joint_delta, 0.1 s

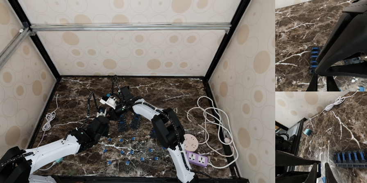R joints 35 127 96 -24 -57 -11, 344 108 133, -22 87 -44, 82 -8 -56, 15. L joints -44 83 44 -11 -30 -19, 319 117 121, 75 -3 -66, -16 -98 -14, 15. Camera -100 -74 929, 62 -1 -79, -2 -100 -1

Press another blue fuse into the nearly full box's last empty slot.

R502501501502501504501 L501501500497501498494
